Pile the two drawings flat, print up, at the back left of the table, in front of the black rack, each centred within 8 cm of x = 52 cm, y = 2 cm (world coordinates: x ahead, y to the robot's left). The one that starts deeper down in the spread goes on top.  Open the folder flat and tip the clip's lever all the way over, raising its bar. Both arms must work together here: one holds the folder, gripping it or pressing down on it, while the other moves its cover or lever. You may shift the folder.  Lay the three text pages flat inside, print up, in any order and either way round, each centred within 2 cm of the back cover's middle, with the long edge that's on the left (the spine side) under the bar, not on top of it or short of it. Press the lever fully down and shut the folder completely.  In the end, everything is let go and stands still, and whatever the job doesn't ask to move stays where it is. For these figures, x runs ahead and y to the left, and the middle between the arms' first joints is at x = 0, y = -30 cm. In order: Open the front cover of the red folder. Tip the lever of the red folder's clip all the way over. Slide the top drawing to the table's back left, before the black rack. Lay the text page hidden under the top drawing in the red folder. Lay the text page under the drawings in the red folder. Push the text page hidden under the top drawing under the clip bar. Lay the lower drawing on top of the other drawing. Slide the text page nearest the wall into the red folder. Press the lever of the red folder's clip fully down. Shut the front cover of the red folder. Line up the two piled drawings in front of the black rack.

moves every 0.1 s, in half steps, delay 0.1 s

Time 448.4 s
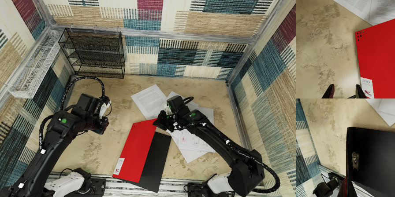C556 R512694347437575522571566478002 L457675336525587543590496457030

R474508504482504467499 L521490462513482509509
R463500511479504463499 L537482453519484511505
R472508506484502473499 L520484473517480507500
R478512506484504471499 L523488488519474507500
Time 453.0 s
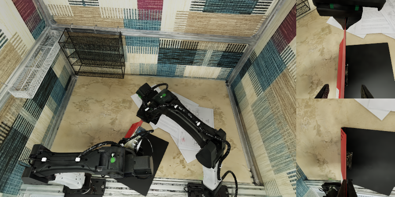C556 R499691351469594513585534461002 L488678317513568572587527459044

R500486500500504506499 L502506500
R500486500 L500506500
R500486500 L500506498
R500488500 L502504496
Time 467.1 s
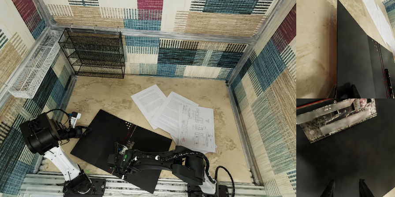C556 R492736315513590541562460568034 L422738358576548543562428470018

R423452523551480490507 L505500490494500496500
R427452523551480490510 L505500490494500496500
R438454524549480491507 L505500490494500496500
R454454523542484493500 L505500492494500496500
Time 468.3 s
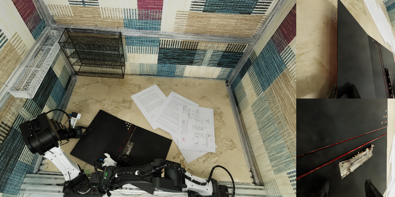C556 R475736316511570571543432560049 L422738357576548543562428470018

R493508511504502506500 L504500498
R495514510502502506500 L504500498
R495514510 L504500498
R495514508
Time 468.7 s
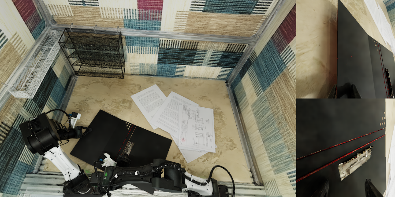C556 R474736316511568572543431559049 L422738357576548542562428470018

R497514508
R497514508
R499514508
R499514508
R499514508
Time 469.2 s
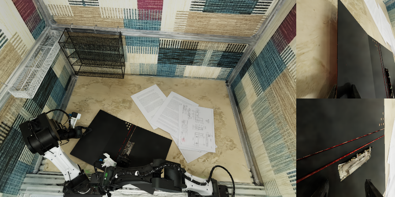C556 R474736316510567573543431558049 L422738357576548542562428470018

R498514506
R498514506
R498514506
R498514506
R498514506
R498514506
R498514506
R496502506
R494490504496504502500
R491488509496504502500
R485488511496504504500
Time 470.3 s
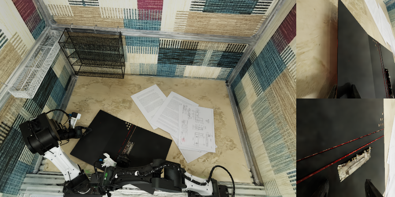C556 R474736316511567573542430558049 L422738357576549542562427471018

R489488519498504506500
R494490525498504506500
R500490532498504506500
R503488538498504506500
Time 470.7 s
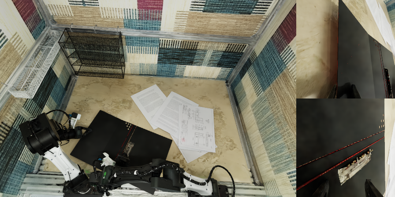C556 R473736318511568573543431558049 L422738356576549542562427472018

R509488541498504504500
R513488541
R512490531
R510488521
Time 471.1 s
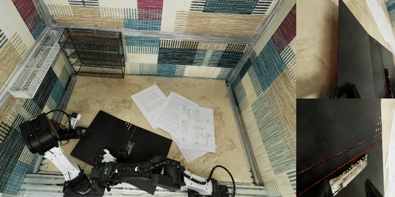C556 R473736322511567573544430557049 L422738356576549542562427473018

R507478518 L498498504
R509470519
R512458525494502500500
R514446531494504498500 L498498504
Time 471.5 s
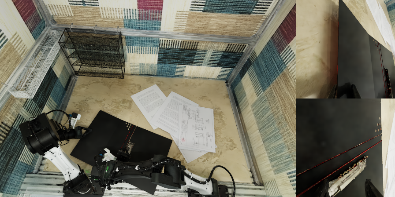C556 R474736323511568572543431558049 L422738356576549542562426473018

R517436537496504496500
R519424541498504494500 L498498504
R517424539504504496500 L498498504
R512430531 L496498504
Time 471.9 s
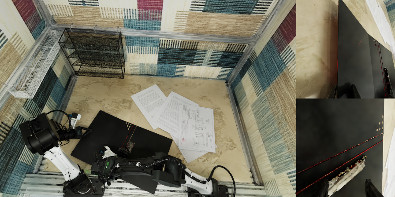C556 R475734326515571569541433561049 L422738356577549542562426473018

R505438520506500502500 L496498504
R499440512506500506500 L498498504
R495440512507500508500 L498498504
R493442513507500510500 L498498504
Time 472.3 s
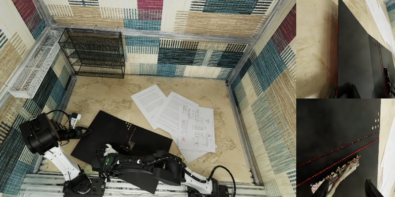C556 R477733327517571568539432562049 L422738356577549542562426473018

R495450512507500510500 L496498504
R497462510507500508500 L498498504
R496480506504500504500 L498498504
L498498504
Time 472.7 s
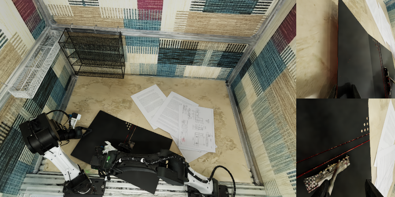C556 R476726328514570570542432560049 L422738356577549542562426473018

R500508500 L498498504
R500510500 L498498504
R500510500 L498498504
R500510500 L496498504
R500510500 L498498502
R500510500
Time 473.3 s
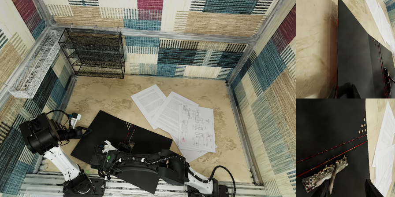C556 R476725328513570570542432560049 L422738356577549542562426473018

R500510500
R500510500
R500510500
R502508498
R502508498
R502508498
R509502507498502496500
R513496515495504492500
R518490521493504490500
